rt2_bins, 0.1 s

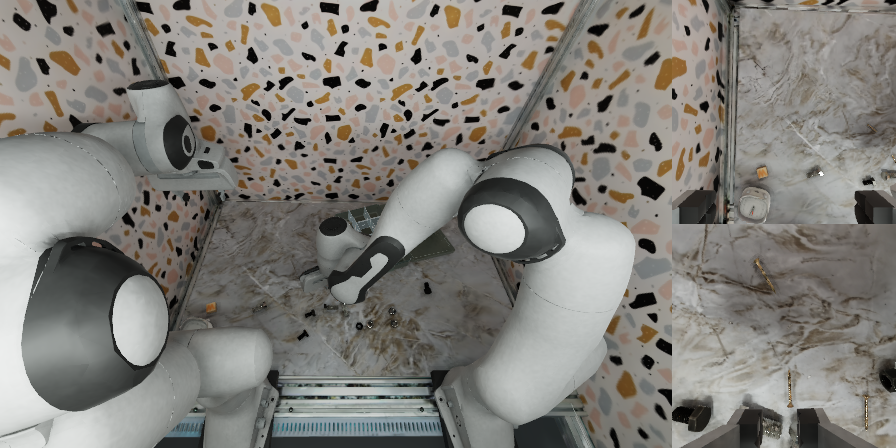R 301 68 85, -2 0 -100, 43 -90 -1, 20. L 390 406 383, -1 0 -100, 3 -100 0, 78. Camera -131 68 894, 65 -1 -76, 0 -100 1

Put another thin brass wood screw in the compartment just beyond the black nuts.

0 128 128 128 128 128 128 191 128 128 128 128 128 128 0
